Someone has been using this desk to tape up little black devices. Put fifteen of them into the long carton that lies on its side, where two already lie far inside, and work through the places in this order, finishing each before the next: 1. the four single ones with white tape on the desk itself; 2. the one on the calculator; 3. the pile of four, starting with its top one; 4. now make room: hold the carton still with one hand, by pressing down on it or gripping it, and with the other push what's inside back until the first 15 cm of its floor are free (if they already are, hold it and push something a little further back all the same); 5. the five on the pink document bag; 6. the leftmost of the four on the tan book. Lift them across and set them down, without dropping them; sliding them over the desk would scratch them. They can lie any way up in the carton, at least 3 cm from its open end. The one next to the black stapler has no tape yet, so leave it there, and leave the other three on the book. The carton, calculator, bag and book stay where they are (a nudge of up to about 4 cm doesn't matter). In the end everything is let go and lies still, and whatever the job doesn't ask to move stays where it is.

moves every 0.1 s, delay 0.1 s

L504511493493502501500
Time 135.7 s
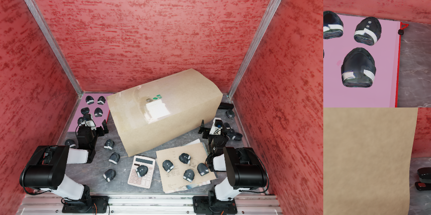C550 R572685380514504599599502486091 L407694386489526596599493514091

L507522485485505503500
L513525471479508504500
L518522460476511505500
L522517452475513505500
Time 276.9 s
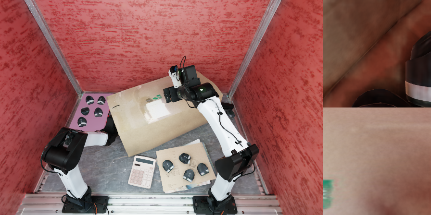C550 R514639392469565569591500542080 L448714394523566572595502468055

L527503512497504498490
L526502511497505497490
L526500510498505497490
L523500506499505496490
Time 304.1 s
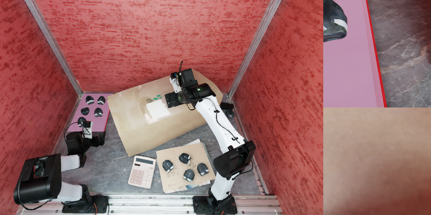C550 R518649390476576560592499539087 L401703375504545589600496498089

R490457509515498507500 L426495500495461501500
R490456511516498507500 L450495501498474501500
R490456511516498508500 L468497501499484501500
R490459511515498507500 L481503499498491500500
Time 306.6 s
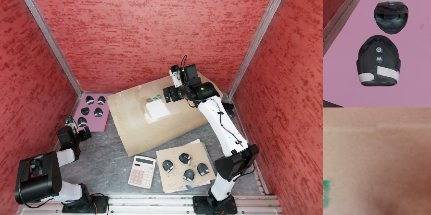C550 R515638392469565569591500541090 L381700377473547584595498531089

R499502501
R499502501
R499502501 L500506501496501499500
R500502501 L499513502492501498500
R500502501 L495515515488501497500
L492515527486501496500
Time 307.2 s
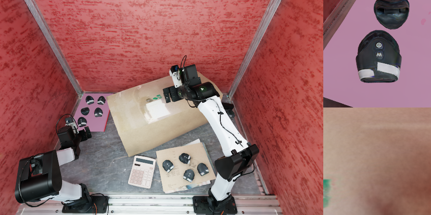C550 R515638392469566569591500541090 L380703379475553581595498531089

L485508546491501498500
L481504557497501500500
L484514548
L488522536501501501500
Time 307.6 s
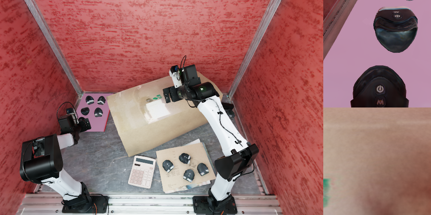C550 R515639392470566569591500541090 L375706396475557578595498532089

L493525521
L495521516501501501500
L496513513501501501500
L497508512501501501500
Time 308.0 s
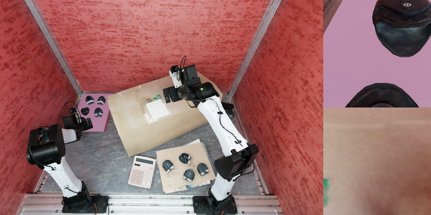C550 R515639392470566569591500541090 L374715399476560576595498532089

L498503509
L499502506
L499500504
L499498505
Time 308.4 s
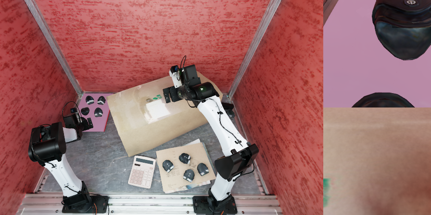C550 R515639392470566569591500541090 L373716400476561576595498532089

L499498504
L499499504
L499499504
L500499503
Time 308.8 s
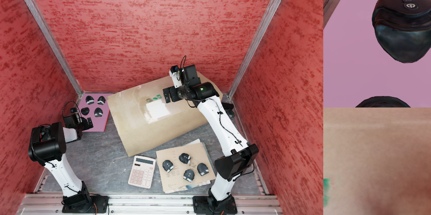C550 R515639392470566569591500541090 L373716401476560577595498531089

L500499502
hold
hold
hold
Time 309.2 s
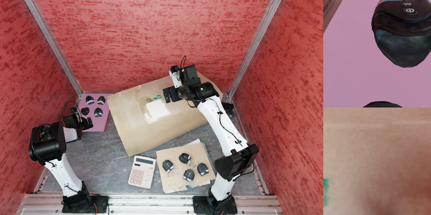C550 R515639392469566569591500541090 L373716401476559577595498531089

hold
L501500500499500500460
L501500500499500500460
L500501499499500500460
L500502498499500500460
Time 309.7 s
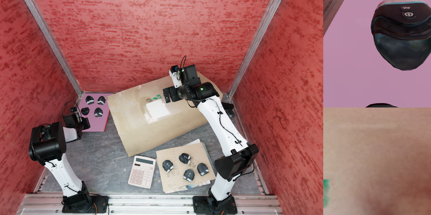C550 R515639392469566569591500541090 L373715402476559577595498531054

L500502498499500500460
L501502498499500500460
L500502498
L500502498
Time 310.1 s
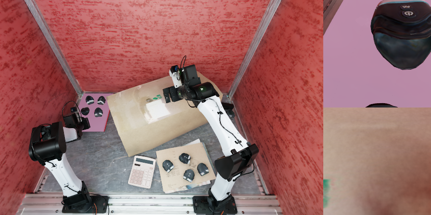C550 R515639392469566569591500541090 L373715401476559577595499531054

L500501499
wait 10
L500495499501500500490
L500488499502500501490
L506476497505503501490
L513464495508507502490
L532456491510515502490
L548452490512523502490
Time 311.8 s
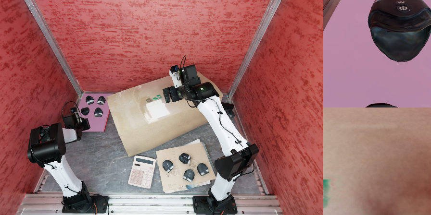C550 R515639392469566569591500541090 L375711398479558579596499527054

L569459485512532502490
L585467481512539501490
L593474478512542501490
L595476478513543500490
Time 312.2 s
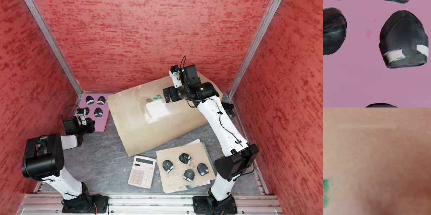C550 R515639392469566569591500541090 L397705391505553584600497495054

L595476480514544500490
L594477481514544499490
L594481482513543498490
L593485482512542497490
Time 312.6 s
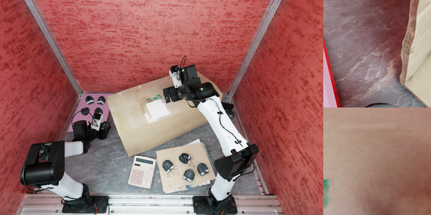C550 R515639392469566569591500541090 L429703383545547576587497450054

L589493485508539497490
L583503488503535498490
L571507498500527500490
L561506506500520501490
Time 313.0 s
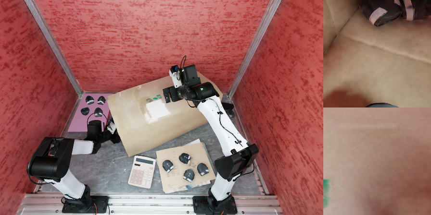C550 R515639392469566569591500541090 L452706380567547558567496426054

L550506510499513503490
L543509511497509504490
L536508513496505505490
L531508515496502505490
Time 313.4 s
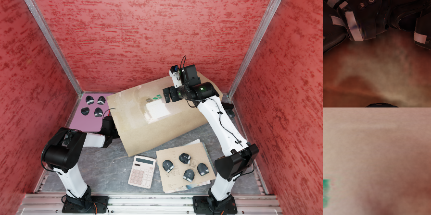C550 R515639392469566569591500541090 L467710383572551547557496418054

L525508515497501505490
L522509513497500505490
L517510511497500506490
L515510509497500506490
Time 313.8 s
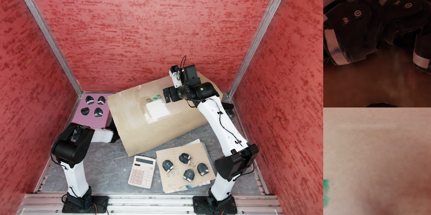C550 R515639392469566569591500541090 L475713387569558544556497417054

L514506508499501503490
L514504507500502501490
L511501505
L508498504
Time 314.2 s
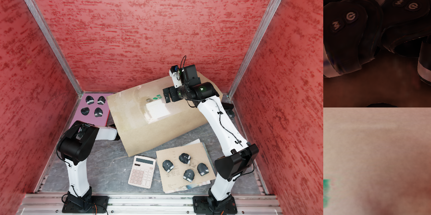C550 R515639392469566569591500541090 L478715389568560543555497417054

L507499502
L506498501
L506498501
L506498501
L505499501501501499514
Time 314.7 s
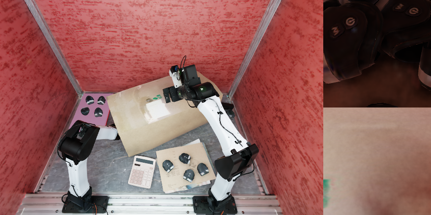C550 R515639392469566569591500541090 L478715389568560542555497416054

L503499501500501499512
L501499502500500499511
L501498501
L501498501
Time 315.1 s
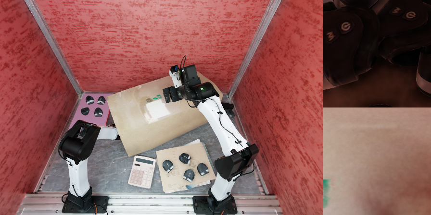C550 R515639392469566569591500541090 L479715389568560542554497416065

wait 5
L499492497503502497500
L498486495505504495500
L486478486507505492500
L475473477508505491500
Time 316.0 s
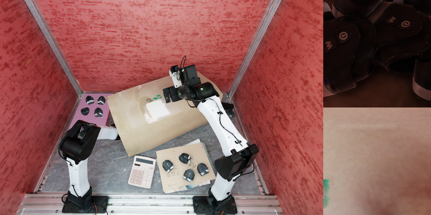C550 R515639392469566569591500541090 L480714387572556541552497414065

L455466478508498490500
L445461484508492489500
L427468493505479493500
L414478497500469497500
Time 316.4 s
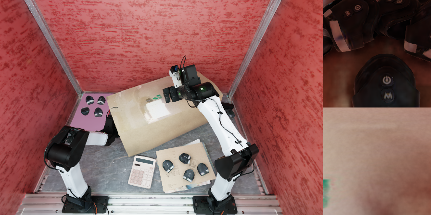C550 R515639392469566569591500541090 L463707382572549549558495419065

L407486502497461500500
L404490507495456502500
L405494511493453503525
L404497513491451504525
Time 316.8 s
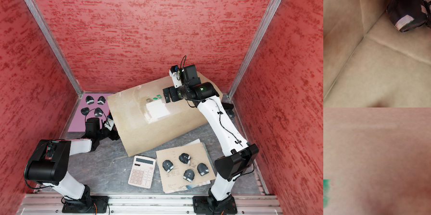C550 R515639392469566569591500541090 L435701385548549573585494448076

L406498516491450504514
L408495521492451505500
L420489525496457505500
L432490524497463504500
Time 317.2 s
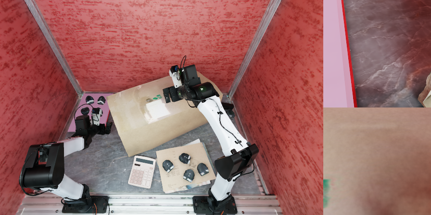C550 R515639392469566569591500541090 L410698393511554584599496490090

L453497516497476503500
L469499510498485503500
L480499503499491502500
L486500500499494502500
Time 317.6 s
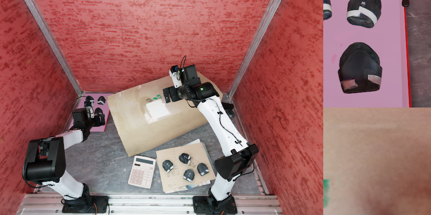C550 R515639392469566569591500541090 L402696399496554584600497506090

L488501497499495502500
L488501497499495502500
L488501497499496501500
L489501497499496501500
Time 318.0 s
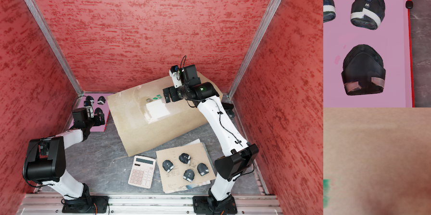C550 R515639392469566569591500541090 L401696399495554584600497507090

L491501498499496501500
L495501498
L498500499
hold
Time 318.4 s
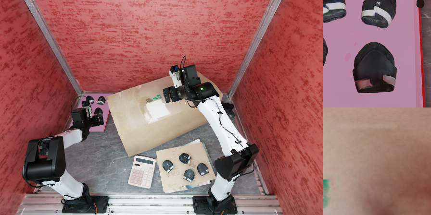C550 R515639392469566569591500541090 L399697398492555583599498511090

hold
hold
hold
L500503505498501500500
L499508510497501500500
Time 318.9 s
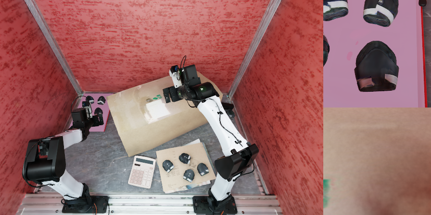C550 R515639392469566569591500541090 L398696399492555583599498511090

L496514530497501500500
L493522545497501500500
L493529551499501500500
L493533548501500500500
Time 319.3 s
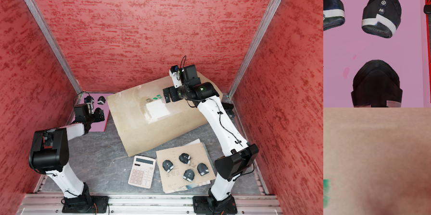C550 R515639392469566569591500541090 L397702411492558581599498511090

L495531534501500500500
L497527524
L498520515501501500500
L499515511500501500500
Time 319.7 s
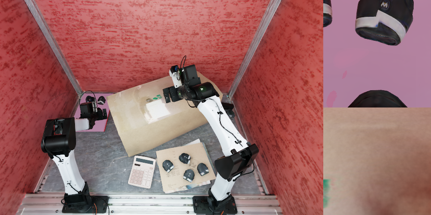C550 R515639392469566569591500541090 L396714419492560580599498511090

L499508508
L499504505
L499503503
L500503502
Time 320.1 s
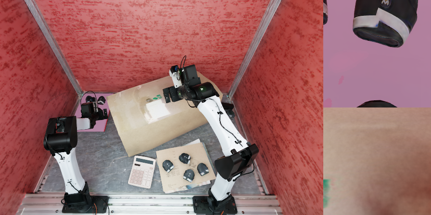C550 R515639392469566569591500541090 L396715421492560580599498511090

L500503502
L500502501
hold
hold
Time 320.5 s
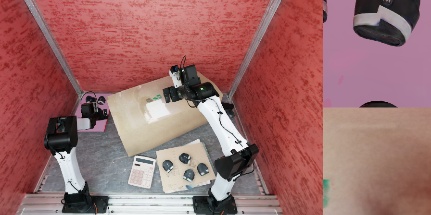C550 R515639392469566569591500541090 L395716421492560580599498512090

hold
hold
hold
hold
L500501499500500500460
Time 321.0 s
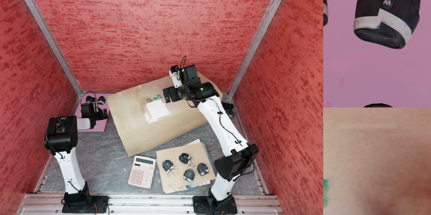C550 R515639392469566569591500541090 L395715421492559580599499511081

L500501500500500500460
L500501499500500500460
L501501499500500500460
L501501499500500500460
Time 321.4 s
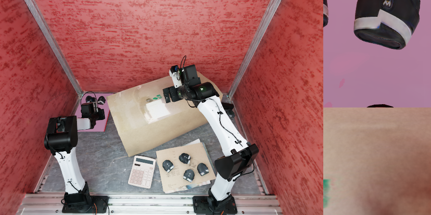C550 R515639392469566569591500541090 L395715421492559580599499511054

L500501499500500500460
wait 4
L501501499
L501502499
L501502499
L500501499
hold
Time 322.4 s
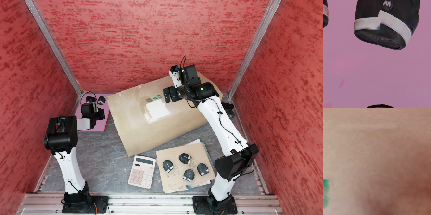C550 R515639392469566569591500541090 L395715421492559580599499511054

L500494499501500500490
L500488499502500500490
L507478494502505500490
L513469488502510501490
L526463469501521500490
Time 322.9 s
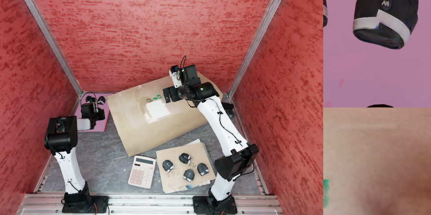C550 R515639392469566569591500541090 L397715420494559580600499508054

L536457456501529499490
L546459440502538498490
L553465431502543497490
L561475426502547497490
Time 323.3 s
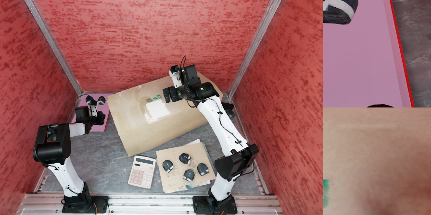C550 R515639392469566569591500541090 L408705400523560577596496474054

L565482426503549496490
L571486432505550495490
L575488436507551495490
L580489442508551494490
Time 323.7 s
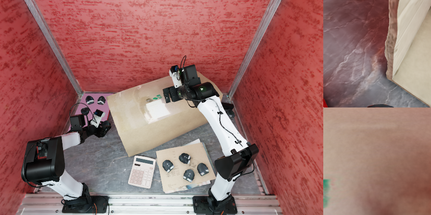C550 R515639392469566569591500541090 L426704381557557560575495434054

L585490446508552493490
L586492455507548493490
L581496462506544493490
L571502479503534496490
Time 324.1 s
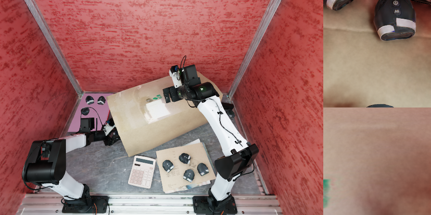C550 R515639392469566569591500541090 L452705368580551530537497407054

L562504493502525499490
L553504503501515501490
L547505509500509503490
L539505512499503504490
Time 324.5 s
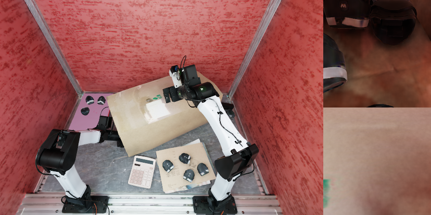C550 R515639392469566569591500541090 L467709367584552515519498402054

L534505516498500504490
L529501514498499503490
L527499512
L523501508498499503490
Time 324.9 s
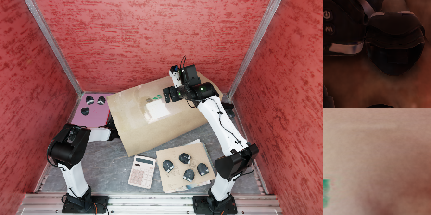C550 R515639392469566569591500541090 L478712371582556513517498401054

L520504506498500504490
L517503505498501503490
L515503504498502503490
L510502501498501502490
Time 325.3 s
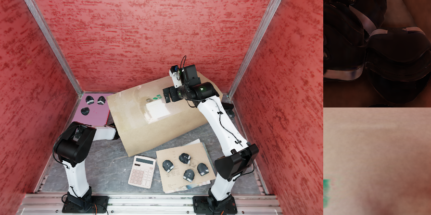C550 R515639392469566569591500541090 L483713372581557511515499401054

L506502500498500502490
L504502499497500502490
L503499499
L503499499
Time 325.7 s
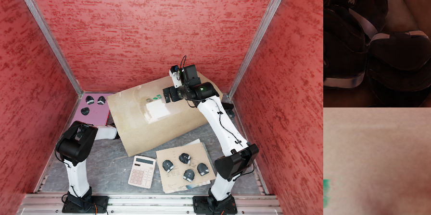C550 R515639392469566569591500541090 L483714372581558511515498401054

L503499499
L504499499498500501514
L503499499499500500512
L502499499499500500511
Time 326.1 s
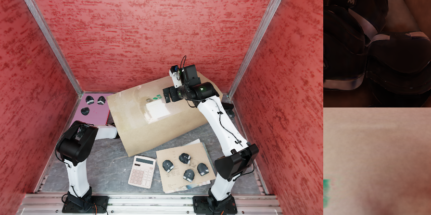C550 R515639392469566569591500541090 L484714372580559510515497401065

hold
hold
hold
hold
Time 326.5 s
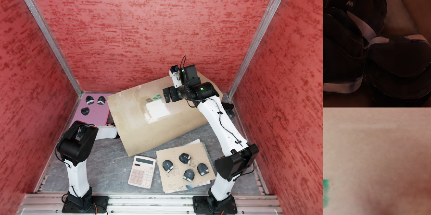C550 R515639392469566569591500541090 L484714372580559510515497401065

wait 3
L495495495501503497500
L491491491501505495500
L476482484501505490500
L461474478501505487500
L439469488500492489500
L428467500500482493500
